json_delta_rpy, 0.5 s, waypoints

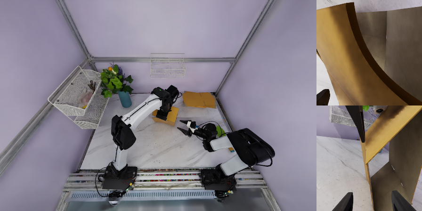R 279 -75 151, 39 92 -3, 88 -37 30, 46. L 341 33 207, 28 -10 -95, 89 -35 30, 88. Camera -81 70 798, 63 2 -78, 4 -100 1

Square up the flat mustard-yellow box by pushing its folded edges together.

{"right": {"position": {"x": -7.3, "y": 3.3, "z": -19.8}, "rotation": {"roll": -2.8, "pitch": -3.2, "yaw": 0.3}, "grip": 0.51}, "left": {"position": {"x": -3.1, "y": 4.5, "z": -2.3}, "rotation": {"roll": 0.1, "pitch": 0.7, "yaw": 0.0}}}
